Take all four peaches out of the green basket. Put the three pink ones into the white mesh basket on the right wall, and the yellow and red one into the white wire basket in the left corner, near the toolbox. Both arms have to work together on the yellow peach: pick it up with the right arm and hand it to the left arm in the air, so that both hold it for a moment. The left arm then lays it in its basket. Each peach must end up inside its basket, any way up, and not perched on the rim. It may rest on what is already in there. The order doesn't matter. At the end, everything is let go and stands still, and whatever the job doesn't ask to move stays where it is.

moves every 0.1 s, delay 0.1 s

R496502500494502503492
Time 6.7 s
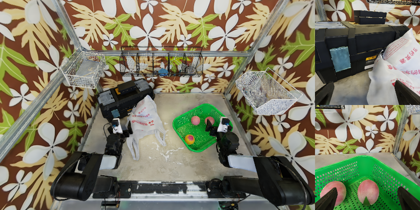C550 R595665352511512599599499489092 L443668351496513599600494505093

R491504500489504506492
R486504499484506510500
R486507498479508512500
R488516493474510513500
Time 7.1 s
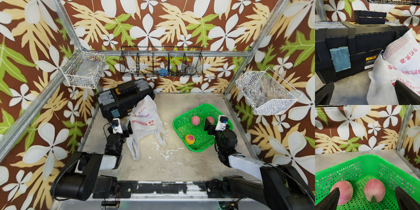C550 R590663353510519598599504489085 L443668351496513599600494505093

R489523488470511513500
R488526483469512513500
R487524479469512512500
R486521477470512512500
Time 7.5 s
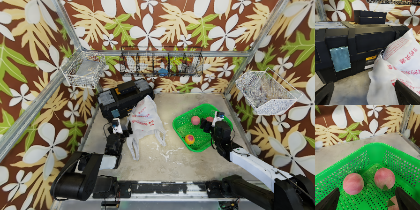C550 R583665352511542590597514482085 L443668351496513599600494505093

R486519475470512512500
R486520474470511511500
R485521472470511511500
R483519470470510511500
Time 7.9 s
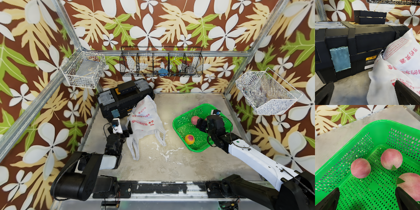C550 R576667348510565575593520470085 L443668351496513599600494505093

R480517470470509511500
R479516470471509511500
R479515469471508512500
R479515468470508512500
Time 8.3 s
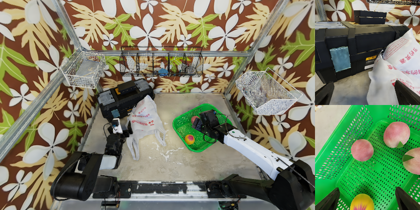C550 R569671343506583556588521458085 L443668351496513599600494505093

R479513470471508511500
R485509475478506508500
R487508476479505507500
R489506477481505506500
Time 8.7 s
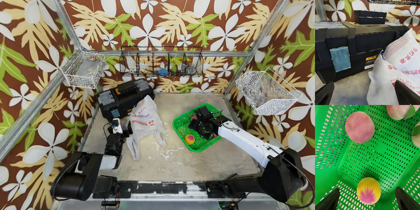C550 R562674338499594535583520448085 L443668351496513599600494505093

R487505481482505506500
R490504483485504504500
R492503484486503504500
R493502485487502504500
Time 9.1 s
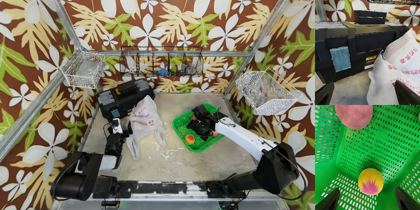C550 R559675336494597523579518442085 L443668351496513599600494505093

R492502486486502503500
R493503487486503503500
R493503487486503503500
R497502487489503502500
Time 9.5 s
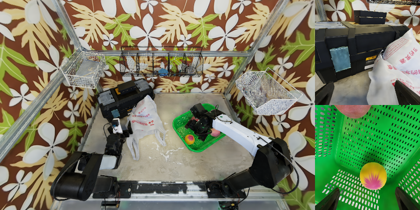C550 R555676334490599514577517439085 L443668351496513599600494505093

R499500488491502501500
R501499490494501500500
R502499492495501499500
R502499492495501499500
